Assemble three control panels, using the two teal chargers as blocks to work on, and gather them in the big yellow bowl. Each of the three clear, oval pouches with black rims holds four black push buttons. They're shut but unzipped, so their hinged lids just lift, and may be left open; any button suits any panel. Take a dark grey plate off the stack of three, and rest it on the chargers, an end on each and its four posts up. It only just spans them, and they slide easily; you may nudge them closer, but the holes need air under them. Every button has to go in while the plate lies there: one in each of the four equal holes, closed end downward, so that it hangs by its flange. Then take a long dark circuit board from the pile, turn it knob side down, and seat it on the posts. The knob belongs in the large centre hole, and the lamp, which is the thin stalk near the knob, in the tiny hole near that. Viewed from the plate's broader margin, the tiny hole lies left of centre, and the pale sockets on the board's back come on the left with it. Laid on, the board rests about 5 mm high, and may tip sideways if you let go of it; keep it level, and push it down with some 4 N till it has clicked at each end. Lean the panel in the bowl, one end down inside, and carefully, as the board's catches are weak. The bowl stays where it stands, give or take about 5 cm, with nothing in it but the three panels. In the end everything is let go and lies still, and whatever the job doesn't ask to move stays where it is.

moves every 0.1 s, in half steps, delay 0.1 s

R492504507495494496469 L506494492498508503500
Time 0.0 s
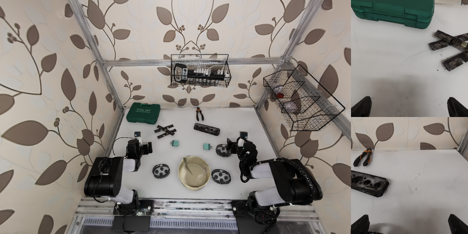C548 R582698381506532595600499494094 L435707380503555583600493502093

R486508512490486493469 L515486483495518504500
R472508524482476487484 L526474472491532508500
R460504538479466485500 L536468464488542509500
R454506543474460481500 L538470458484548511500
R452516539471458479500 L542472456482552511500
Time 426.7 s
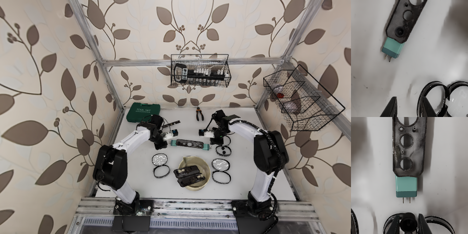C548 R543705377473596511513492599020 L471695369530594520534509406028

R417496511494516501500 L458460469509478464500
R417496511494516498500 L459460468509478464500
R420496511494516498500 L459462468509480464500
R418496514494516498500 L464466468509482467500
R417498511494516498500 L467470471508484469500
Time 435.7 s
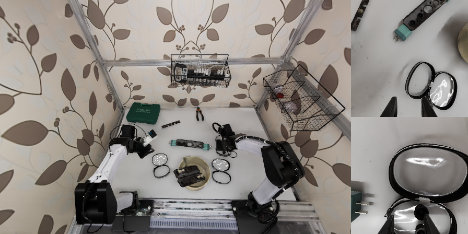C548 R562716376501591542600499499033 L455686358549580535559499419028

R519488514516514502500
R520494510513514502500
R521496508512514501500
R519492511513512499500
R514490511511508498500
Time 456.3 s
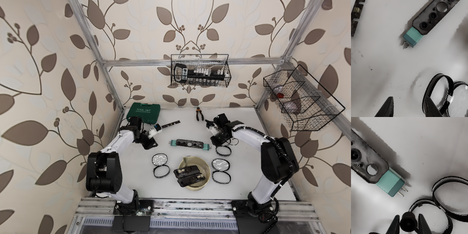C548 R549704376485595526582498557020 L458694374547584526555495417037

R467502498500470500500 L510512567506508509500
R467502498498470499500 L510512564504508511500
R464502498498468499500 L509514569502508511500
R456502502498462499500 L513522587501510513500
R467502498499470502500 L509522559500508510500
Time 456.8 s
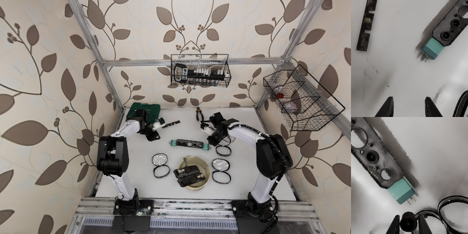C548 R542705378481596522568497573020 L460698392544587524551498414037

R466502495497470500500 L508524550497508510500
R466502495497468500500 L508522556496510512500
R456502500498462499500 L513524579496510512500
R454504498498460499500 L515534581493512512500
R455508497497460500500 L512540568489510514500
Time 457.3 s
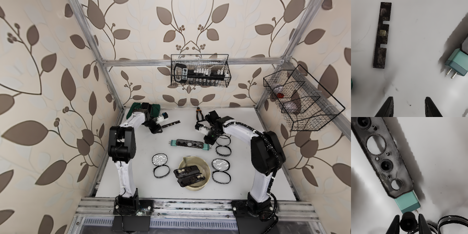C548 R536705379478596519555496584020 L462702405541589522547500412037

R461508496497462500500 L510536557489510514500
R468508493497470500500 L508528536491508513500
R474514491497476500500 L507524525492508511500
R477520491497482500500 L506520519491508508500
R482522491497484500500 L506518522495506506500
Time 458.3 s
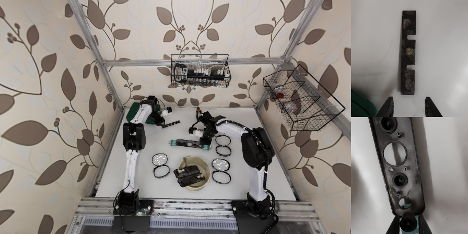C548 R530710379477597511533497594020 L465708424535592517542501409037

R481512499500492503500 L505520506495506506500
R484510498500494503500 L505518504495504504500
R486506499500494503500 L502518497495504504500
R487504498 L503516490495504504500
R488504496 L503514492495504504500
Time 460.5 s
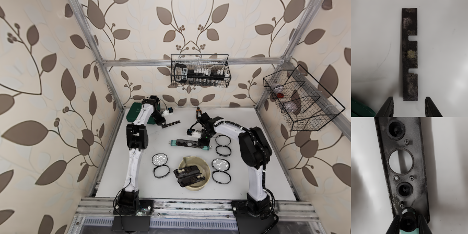C548 R527713379475596510529498596020 L466710425533593514540499408037

R504510498
R504508498
R504506498
R504504498
R503502500
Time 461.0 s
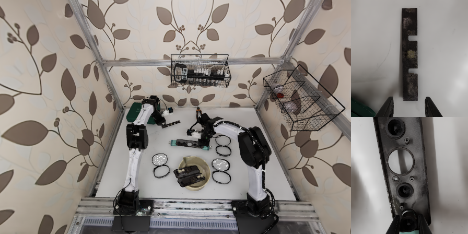C548 R527714379475596509529499596020 L466710425533593514540499408037

hold
R503502500
R503502500
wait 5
R504502498
R504502498
R504502498
R505502496
R505502496
R502502497
hold
hold
hold
R503498500500500500514
R503498500500500500508
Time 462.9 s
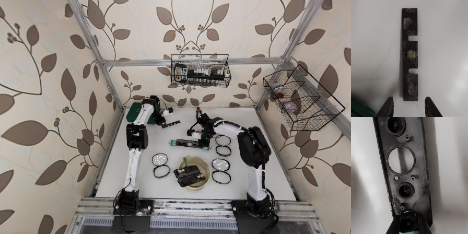C548 R528714378476597508529499596025 L466710425534593514540499408037

hold
R497496500
R499496502
R499496502
R499496502
R500468503506502505500
R502438504513504509500
R514420488519514521500
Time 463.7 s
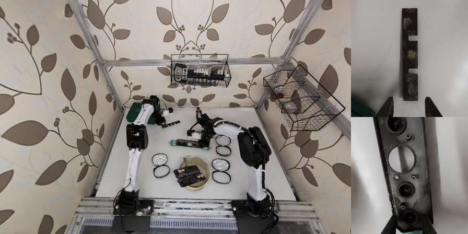C548 R528713378475596509530499596028 L466710425534593514540499408037

R523410472523522532500
R531418458520530540500
R524426463521532543500
R506446485517524535500
R503452490515520533500 L500510500502500501500
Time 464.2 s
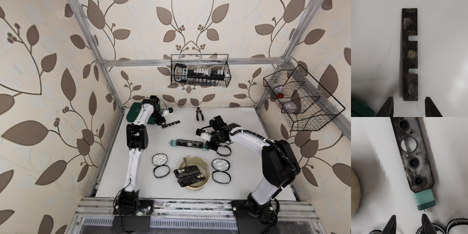C548 R536701369464590524544494590028 L466710425534593514540499408037

R500458493513518532500 L498520499
R507462483510518530500 L497526498
R503460490511514526500 L497514498503498502500
R499464494511512523500 L498504503
R498472496507510520500 L498502503503498502500
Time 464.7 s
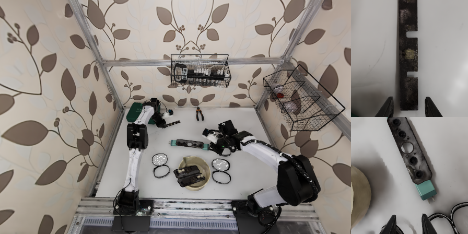C548 R539695364456583534554495584028 L466717424533594512540498408037

R501480496505508516500 L498490506
R500480497505508516500 L500486507
R500480497505506516500 L499494504503498502500
R500480497507506515500 L497502500
R498478499507506515500 L497506498498498503500
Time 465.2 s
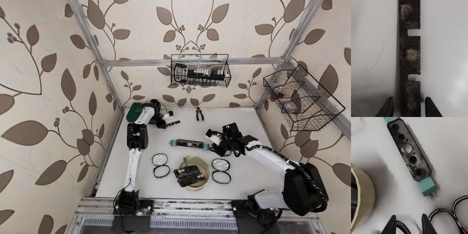C548 R540694362453580537559497581028 L466719425533593513540499408037

R496480502506504512500 L498506496
R494482505504502511500 L498506496
R492486507504500508500 L499506494
R492488507504500508500 L499506494
R492488507504500508500 L498508493
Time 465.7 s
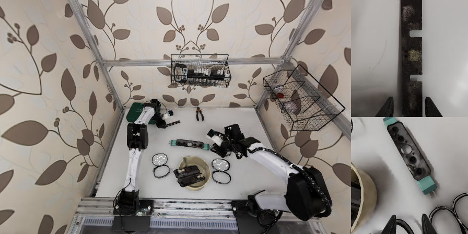C548 R541693361452579539561498579028 L466718425533593514540500408037

R492488507504500508500 L498508493
R492488507505500506500 L498508493
R496492505 L499508494
R498494503 L499506494
L500504497
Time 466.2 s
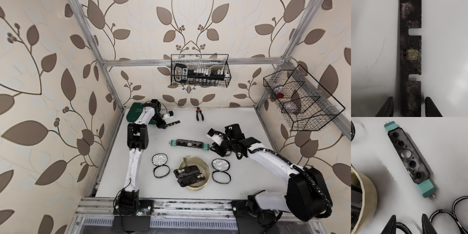C548 R540691362450576541561498579028 L466719425532594513541499409037

hold
hold
hold
L500504497498500499495
L500504497498500499495
L500504497
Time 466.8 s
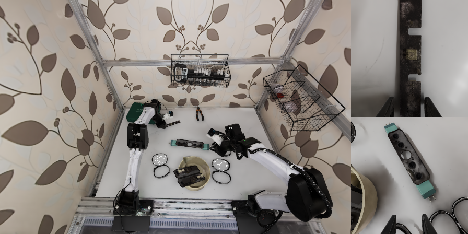C548 R540691362449576541561498579028 L466719425532594513541499409034

L500504497
L500504497
L500504497
L500504497
hold
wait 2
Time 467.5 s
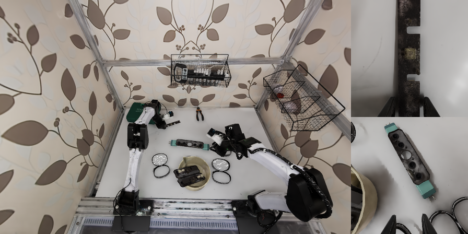C548 R540691362449576541561498579028 L465720424532594512541498409033

hold
hold
R500500500498500499522 L502500501501500498495
R500502500498500499522 L502498501501500498495
R500502500498500499512 L500498503501500498490
L500494503503500500490
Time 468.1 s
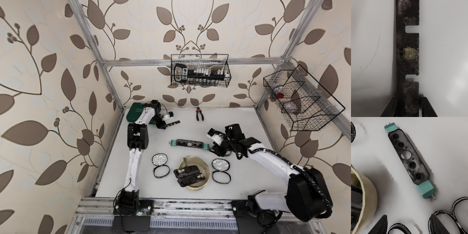C548 R540691362449576541561498579049 L466720424532594512541498409027

L500494503503500500490
L500496503502500501491
L499496502502500501495
L499496502502500501495
L500468500503500500495
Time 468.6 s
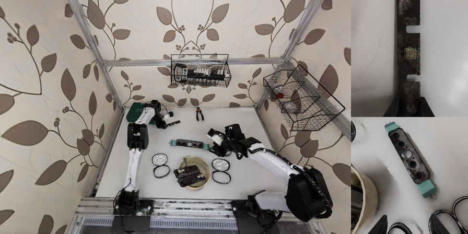C548 R540691362450576540561499579050 L466720424532594512541498409024

L501440498504498498505
L513424485498492486500
L526408472493484472500
R496494505497502508500 L538402461487478463500
R492492507491504516500 L548404456486476458500
R488490513484508528500 L552412456485474457500
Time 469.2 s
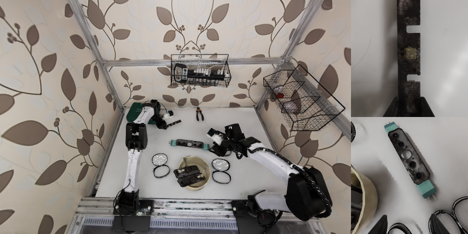C548 R540691362449576540562500579050 L469715418541591508546487412024

R481486516477512538500 L555422456483474455500
R476482519475514544500 L556424462484474454500
R470476520474514548500 L555422466486474452500
R469472522475514551500 L555418469487474453500
R469470522476514552500 L557416470488474452500
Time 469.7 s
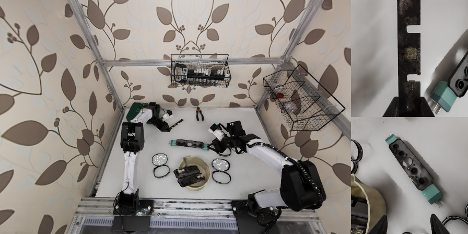C548 R538690366439571535567523570050 L476709407560580502555460426024

R469468525476514552500 L559414471488474452500
R469466525476512552500 L560414470488474452500
R471468526476512552500 L561414471488476452500
R473466527476512552500 L561414471488476452500
R474464525476514552500 L561412475490476450500
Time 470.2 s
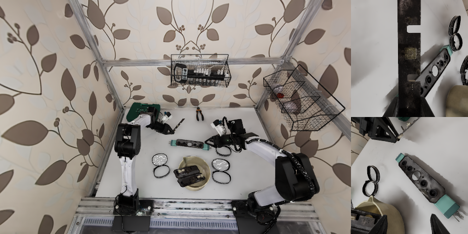C548 R534688371425558532564553556050 L484702396577563504555436446024

R475466524476514552500 L558412476491476451500
R476472519475514551500 L557410477491476451500
R477480518472512551500 L557408480492476450500
R477480518472512551500 L557406480494476451500
R479476519473512550500 L554406480494476451500
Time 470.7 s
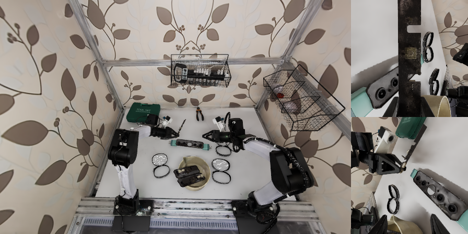C548 R530683376415540533551577538050 L493697386589544510545417468024

R480472517476512549500 L553404482494474451500
R481468519478512551500 L551400481495474449500
R481470519478514551500 L550398482495472449500
R481468519479514549500 L546396484498470449500
R480466517480514547500 L543396489500468453500
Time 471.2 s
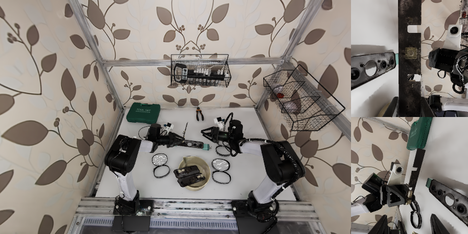C548 R527681382410522538530594516050 L502692375595525518527404490024

R478466513484512543500 L535398493503468455500
R482470511487512535500 L527400500505472459500
R481476509493510527500 L518408506509476464500
R479482505496508519500 L513418509511480471500
R479490502498506513500 L508430509512482477500
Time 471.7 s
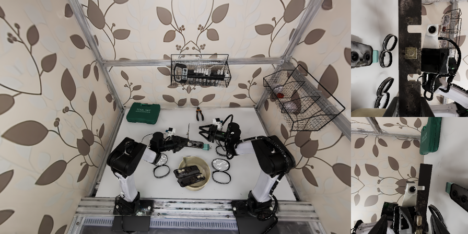C548 R522678385409507541510599503050 L508686369595510529510401503024

R482494501499506512500 L508440506511486481500
R483494503500506510500 L508444503512488484500
R483496503501506508500 L508446503512488484500
R483494503502506507500 L506448502513488485500
R488492503504506505500 L505448504513490485500
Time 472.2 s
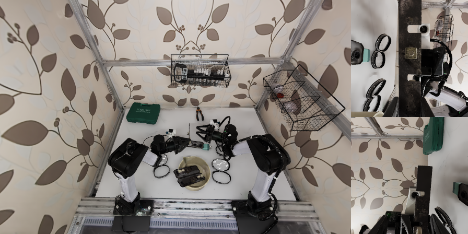C548 R518678385410504543504600499050 L510684367594505534503400507024

R493492502505504504500 L502448507514492488500
R498490503505504504500 L500450510516492489500
R499492502506504502500 L500452510517494490500
R499492502506502502500 L501452508517494490500
R499492502506502502500 L501454508516494492500
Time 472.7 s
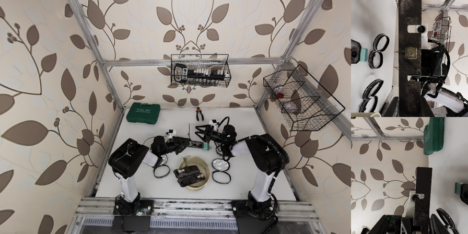C548 R517678385410504544503600498050 L510683367594504535502400507024

R499494502 L502460507515496493500
L501470506511496496500
L502484504507498498500
L502494504
L503496502
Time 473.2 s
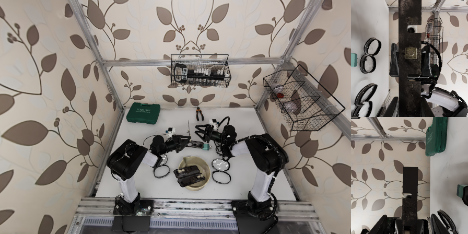C548 R517677386410502545502600501050 L510678368593499537498400501024

hold
hold
hold
hold
R484502498
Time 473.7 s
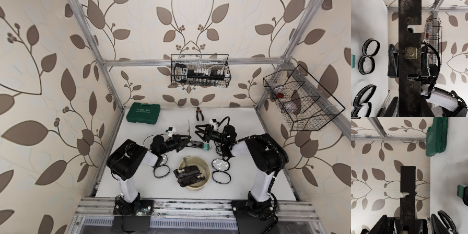C548 R517677386410502545502600501050 L511677368593498537498400500024

R471502499498502499500
R472500501
R475498504
R482502507
R484506505
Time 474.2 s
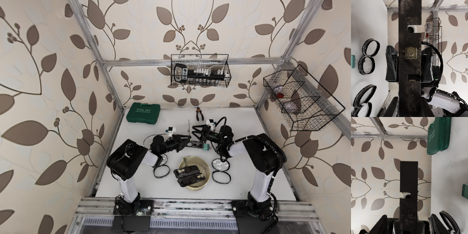C548 R512676385410501544502600501050 L511677368593498537498400499024

R482506504
R484506505
R484504505
R485504504
R490506503
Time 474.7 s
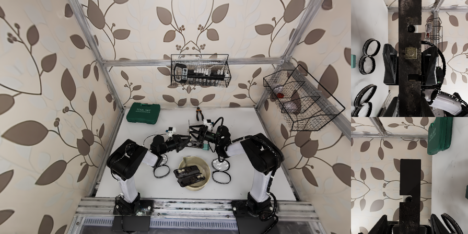C548 R508676385410501545502600501050 L511678368593498537498400500024

R495504504
R499506504
R501506506
R499506504
R500504503
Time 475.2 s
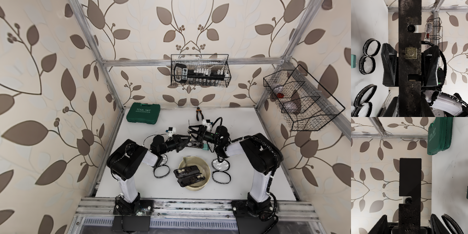C548 R507676385411502545502600501050 L511678368593498537498400500024

R500504503
hold
hold
hold
hold
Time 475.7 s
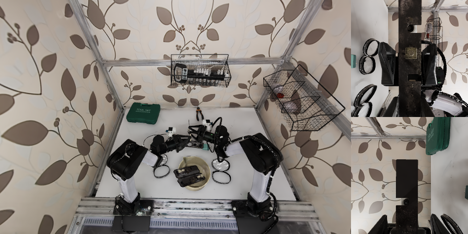C548 R507677385411503545503600500050 L511678368593498537498400500024

R500498500499498502494
R500498500499498502494
R500498500500498500487
R501500498500500500487
R501502498500498500487
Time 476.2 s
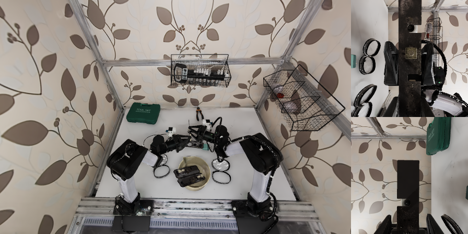C548 R507677385411503545503600500037 L511678368593498537498400500024

R501500498500498500487
R501500498500500500487
R500500497500500500489
R500500497500500500494
R501500498500500500494
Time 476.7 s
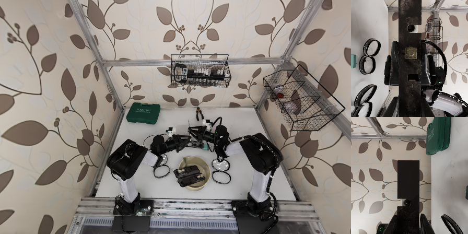C548 R507677385411503545503600500024 L511678368593499537498400500024

R501500498500500500494
R501500498500500500504
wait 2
L500500500500500500540
L500500500500500500540
L500500500500500500524
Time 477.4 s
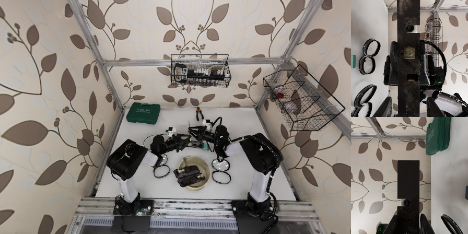C548 R507677385411503545503600500024 L511677368593498538498400500052

L500502500
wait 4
L473502500
L447500501503502502500
R502504501506496495500 L426506503511504513500
R503510500511490488500 L414510506518504523500
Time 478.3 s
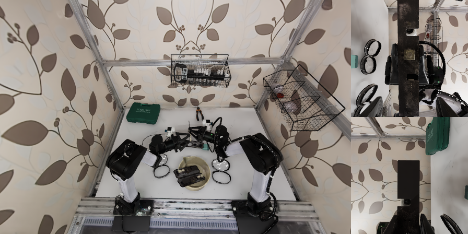C548 R507677385411503545503600499024 L507678369593499538499400499064

R501516498519482477500 L429518502523510532500
R500522500525476469500 L445532497526512539500
R499520502531472465500 L457544498525514543500
R497520498534470463500 L460542503527514545500
R498524493533468462500 L460536508528514546500
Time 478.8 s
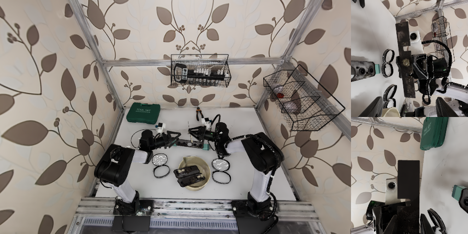C548 R507680385407511536516598512024 L494678373592509537517403481064

R497526490533466462500 L460534508530514547500
R500524490533466462500 L459536505530514547500
R503524490533466462500 L458538504528514546500
R504526488533466462500 L456540502528514546500
R505526486533466462500 L454536501530516544500
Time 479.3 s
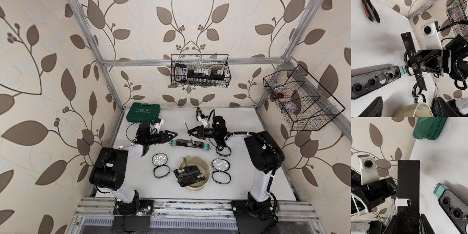C548 R507685384406526522533588535024 L487682377590526536540418459064

R503528482531464461500 L454532501530518544500
R501534481528464461500 L452530504531520543500
R504540481527464460500 L452530504529524541500
R506548482525466459500 L450536503528528540500
R509552482525468456500 L453544500522534538500
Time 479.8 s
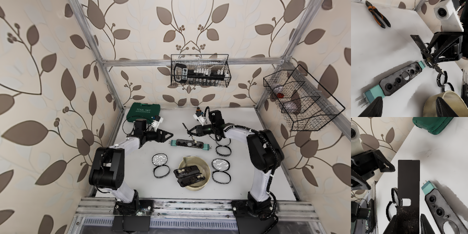C548 R507687384411543512541567562025 L479683382585541534552447433064

R506550482526468457500 L454550496518536536500
R506548482526468457500 L454548491515540533500
R507546483526468457500 L455544487515542531500
R509546484525468456500 L457540488513544529500
R508544486525468456500 L456538485511544528500
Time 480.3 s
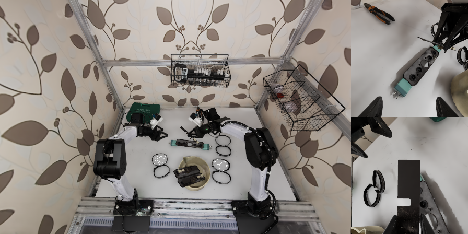C548 R507692384421561508541543580025 L471687387581553524544472415064

R508542486526468457500 L456538482510544530500
R511542486526468457500 L454538481510544530500
R512542487526468455500 L454538481509544529500
R512540491526468455500 L454538481509544529500
R510542493528468456500 L455536480505540526500
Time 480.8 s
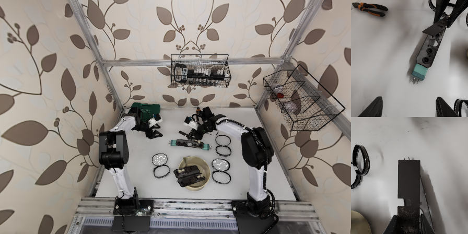C548 R508698383436576509532516593025 L464690392574566514523496403064

R512544491526468457500 L459532478502536524500
R512548491519476464500 L470526473494524515500
R512544494512482474500 L480522470488512506500
R511540496504488481500 L487520468483504503500
R509536494501492486500 L491518471481500499500
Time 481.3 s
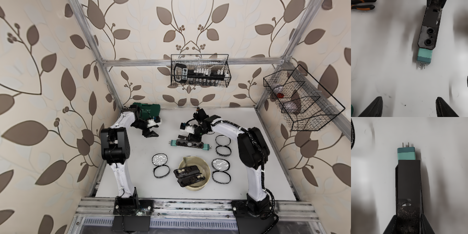C548 R508703383448584512521499598025 L460692393568573510507506400064

R506538492499492487500 L492516474481498499500
R503536490498494489500 L493516475482498497500
R502538487498494489500 L494514478482496497500
R503538485497494490500 L497510483487498498500
R503534485496494492500 L501504488492498497500
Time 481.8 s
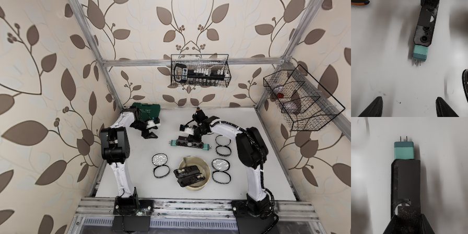C548 R509706384451586514518494598025 L459693391568573506507501400064

R505528486495496494500 L503500492
R504522488495496494500 L502500497
R505522486493496492500
R505522486493498492500
R503520485492498494500
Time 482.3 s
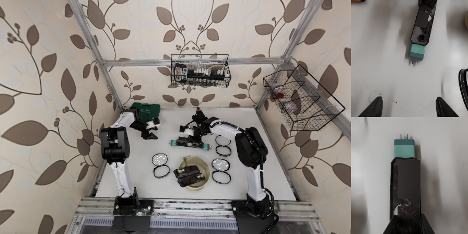C548 R509707384452586515517493598025 L458694389568573504508499400064

R503518485492498494500 L502496501
R504512488494498495500 L502494501
R503504492 L500494503
L500496503
R499496502 L500496503
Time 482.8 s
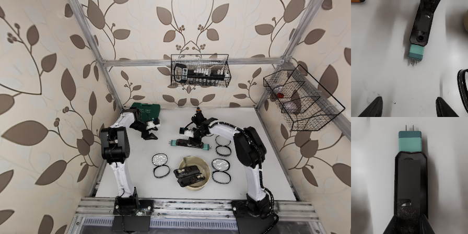C548 R510710381454588511516496599025 L459694389569573504508498400064

R498494503 L500496503
R496494505
R496494505
R496496505
hold
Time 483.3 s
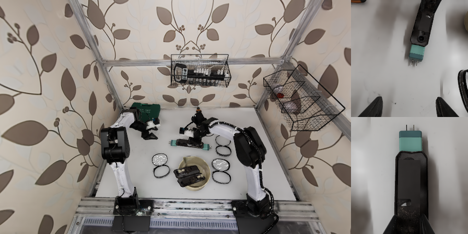C548 R510710381454588511516496599025 L459694389569573504508498400064

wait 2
R499504502
R498510503
R498516503
R498520503500498500500
R499520502498500499500
R500520500
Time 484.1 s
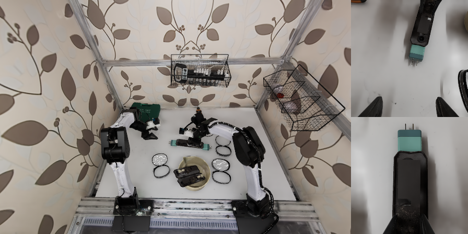C548 R509712382454588510515497599025 L459694389569573504508499400064

R501520498496500499500
R504520498
R506524495495500496500
R509530492494500495500
R512536487492500494500
R515542483489500492500
R521552478487500491500
R526560472484502488500
